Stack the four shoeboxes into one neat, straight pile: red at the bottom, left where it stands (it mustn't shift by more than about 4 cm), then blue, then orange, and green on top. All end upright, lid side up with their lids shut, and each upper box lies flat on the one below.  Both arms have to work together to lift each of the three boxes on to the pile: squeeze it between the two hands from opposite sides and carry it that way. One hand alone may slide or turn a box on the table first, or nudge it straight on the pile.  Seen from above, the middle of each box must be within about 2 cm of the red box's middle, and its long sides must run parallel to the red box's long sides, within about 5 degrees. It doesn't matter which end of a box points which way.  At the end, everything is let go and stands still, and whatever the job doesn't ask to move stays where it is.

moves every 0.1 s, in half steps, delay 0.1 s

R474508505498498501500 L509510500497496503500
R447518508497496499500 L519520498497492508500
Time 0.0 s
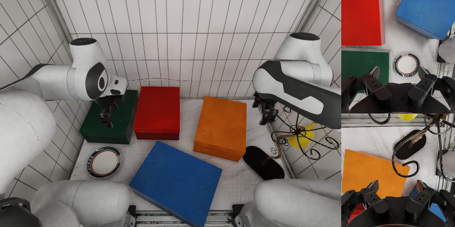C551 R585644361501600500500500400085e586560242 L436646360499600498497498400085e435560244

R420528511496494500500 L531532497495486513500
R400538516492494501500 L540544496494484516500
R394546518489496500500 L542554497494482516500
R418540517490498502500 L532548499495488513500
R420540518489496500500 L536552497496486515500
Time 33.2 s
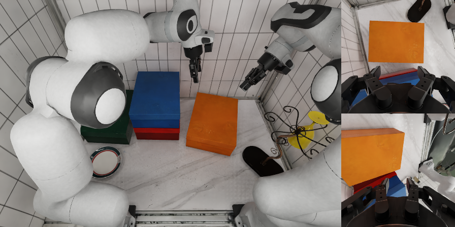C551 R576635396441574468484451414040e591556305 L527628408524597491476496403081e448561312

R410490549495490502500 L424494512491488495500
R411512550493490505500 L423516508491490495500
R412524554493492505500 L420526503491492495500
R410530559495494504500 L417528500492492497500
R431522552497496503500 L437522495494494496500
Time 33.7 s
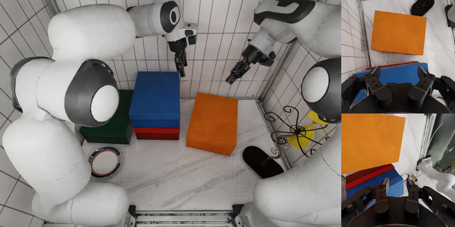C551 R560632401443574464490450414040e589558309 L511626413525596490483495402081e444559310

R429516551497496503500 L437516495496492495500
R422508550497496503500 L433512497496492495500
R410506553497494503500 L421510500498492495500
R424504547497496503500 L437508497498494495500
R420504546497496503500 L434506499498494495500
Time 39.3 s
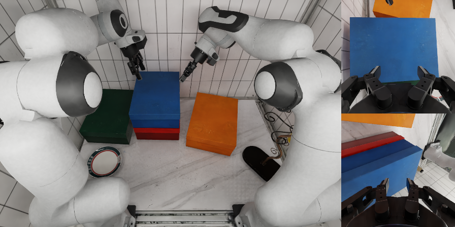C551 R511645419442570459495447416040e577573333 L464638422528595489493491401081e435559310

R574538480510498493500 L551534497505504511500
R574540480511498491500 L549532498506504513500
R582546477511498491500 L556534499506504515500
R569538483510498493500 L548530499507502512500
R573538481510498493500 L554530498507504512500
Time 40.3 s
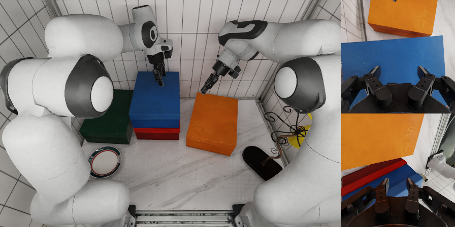C551 R538657411444574464487449415040e583565323 L488646420521597490488492401081e440561314

R586542477512498493500 L563532505507504512500
R571534482510498493500 L553526507507504510500
R574534480511498495495 L558528507507504510500
R577534481513498494495 L559530511507506510500
R587538479515498494500 L565532513509506509500
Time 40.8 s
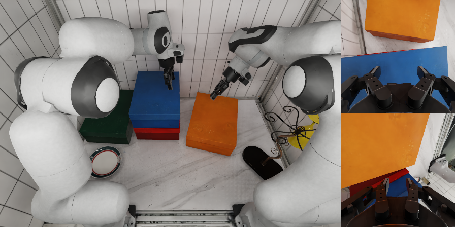C551 R550663407443576468483451414038e586563319 L499650418517598490486493401081e443562316

R573530481513496494500 L553528511508504508500
R574530480511496495500 L555532511508504508500
R578532479511496495500 L555534511506504508500
R587536479512498493500 L561538510507506510500
R572530484512496493500 L553532511508506508500
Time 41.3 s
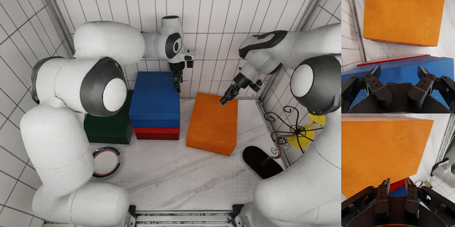C551 R564668403443577472480454413036e589561316 L510656418513599491483493402081e447565320

R573534483510496493500 L550544513508506508500
R575538482510496493500 L544554511509506509500
R583544481510496493500 L542564512509506509500
R570538484508494494500 L535554511508506508500
R572542484508494494500 L531564510510506509500
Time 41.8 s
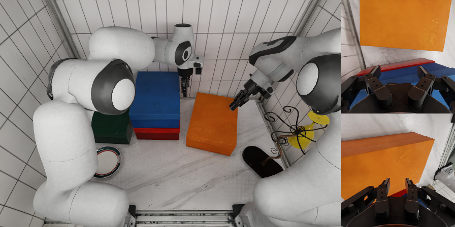C551 R577674399443579476477456413036e592560315 L519664417510599491480493402081e450569325

R570544486508494494500 L525570511510508509500
R571548488507494495500 L520572511511508510500
R568548490506494493500 L517570508510506509500
R558546494504494494500 L512562508510506509500
R548544500504492494500 L506552508510504507500
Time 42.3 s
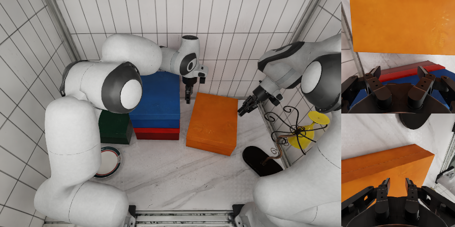C551 R587680394443579478474458413036e594561315 L523676418506600493477494403081e453574330

R539538505504490494500 L501542506510504507500
R534536507504490494500 L497532508510504507500
R529532507504490494500 L496526506510504507500
R529530507504490494500 L496524506510504507500
R529528507505490496500 L497524503510504507500
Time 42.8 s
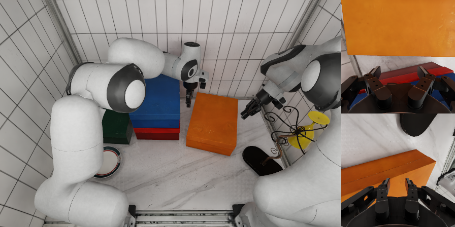C551 R592684393443580478473458413036e595562316 L524683418505600493476494403081e455576332

R531528506505490496500 L497526503510504507500
R529528507505490496500 L497524503510504507500
R526526508504490494500 L497520503509504505500
R521522508504490494500 L497514503509502505500
R517520510504490494500 L495508504509502505500
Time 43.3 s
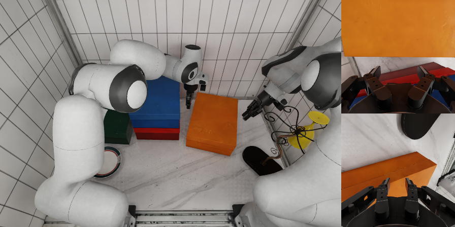C551 R594686392443580479473458413036e596562317 L524686418503600494475495403081e456578333

R517518510505490496500 L495506504509502505500
R517518510505490496500 L495506504509502505500
R513516510503492497500 L495506504509502505500
R510512509 L496504500508502503500
R507506510 L497502497
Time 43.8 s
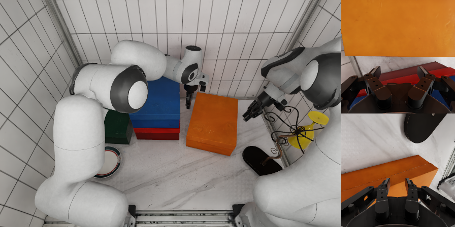C551 R595688392446581478475460412036e596563318 L524687419502600496475497403081e456578333

R503500512 L496498495
R501496508 L494494496
R500496504 L492490497
R497496499 L495490498
R497496497 L497494497
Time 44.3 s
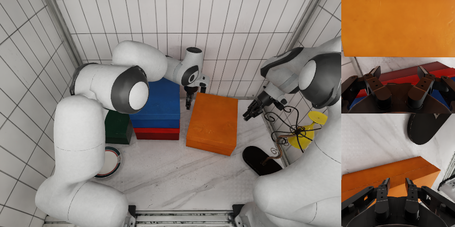C551 R596688394446582478476461411036e596563319 L524687419502600498474498403081e457577333

R496496495
R496496495
R497498497
R498498496
R499498498
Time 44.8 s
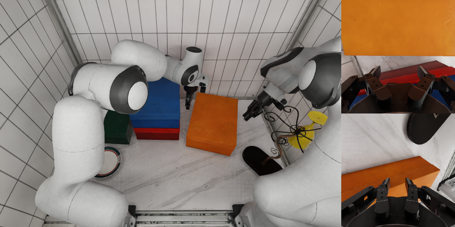C551 R596688394446581478476460411036e596563319 L523687418501600498474498403081e456576332

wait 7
R493528499 L499524494
R488556497499502498500 L500546485
R487560495 L499548483
R487584495 L497558477
R486596493 L495562478
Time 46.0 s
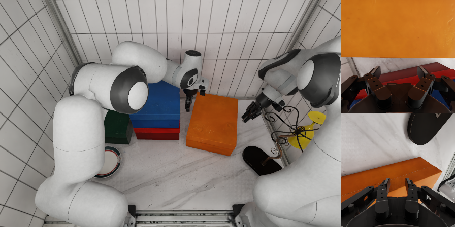C551 R595692393447581476477459412036e597565321 L523691416502600498474498403081e456577332

R487598495 L493558479
R486594498 L492556482
R486586498503504503500 L493552484
R476560506505504502500 L501536488
R466536513506504504500 L509520491
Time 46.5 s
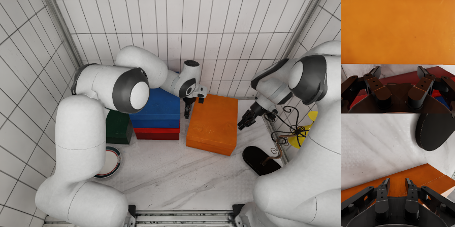C551 R593708391448581475476457413036e597570328 L523701412503600497475498403081e457579334

R453512518507504506500 L526510490501502502500
R450498520508502508500 L538504487502504499500
R458494519507502506500 L543504488
R462494519505504507500 L541506488501502497500
R458492519505504507500 L546506486499502494500
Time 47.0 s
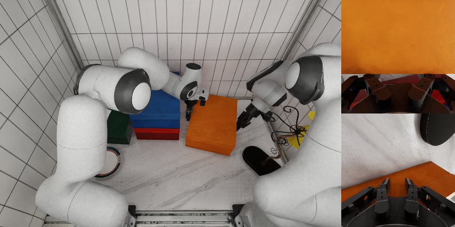C551 R588710392446580475477457413036e597571330 L525703411502600497474498403081e458579334

R452490519506504508500 L552506484499502494500
R446488522506504508500 L558506483501502493500
R442486521505504511500 L564508481500504491500
R436484524505504511500 L569508478500504491500
R432482524506504513500 L575508476500504489500
R430482524506504513500 L576508475500504489500
R430482524506504513500 L576508475500504489500
R430482524506504513500 L575508476500504489500
R430482524506504513500 L575508476500504489500
R430482524506504513500 L574508474500504489500
R430482524505504511500 L574508474500504489500
R430482524505504511500 L574508474500504489500
R430482524505504511500 L574508474500504489500
R430482524505504511500 L574508474500504489500
R435474526506504513500 L579500476500504489500
R438466528506504513500 L584492478500504489500
R445448533506502513500 L590472480500502489500
R450430535506502513500 L597454481499502487500
R450420535504500514500 L597444481499500487500
R448414532504498514500 L594438476497500488500
R441430524501498513500 L588452467495500489500
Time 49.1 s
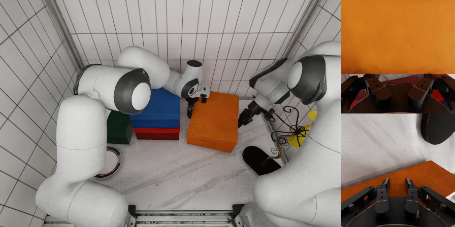C551 R591705395445580477477459412036e598571329 L527698413504600500474501403081e458579334

R435448516500498511500 L581468462493500490500
R431462511499498512500 L578484459493502490500
R429470507498500510500 L575494458491502491500
R429472507498500510500 L575496458491502491500
R429472507498500510500 L578496459493502490500
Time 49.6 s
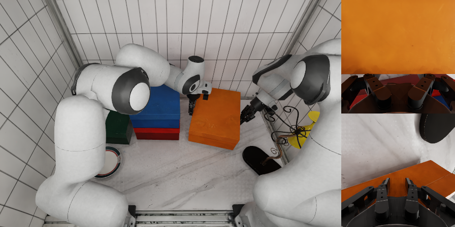C551 R592701396445580478477460411036e598569327 L528694414504600501475502403081e458577332

R429472507498500510500 L578496459493502490500
R430472509498500510500 L578496459493502490500
R431460511498498510500 L579484461493500488500
R431450513498498510500 L579474461493500488500
R432428519498496510500 L580452463493498488500
R433408525499494512500 L579430465492496486500
R430382531499492512500 L578404468492494486500
R428366536499492512500 L575388471492492486500
R425354538500490511500 L570376471492492486500
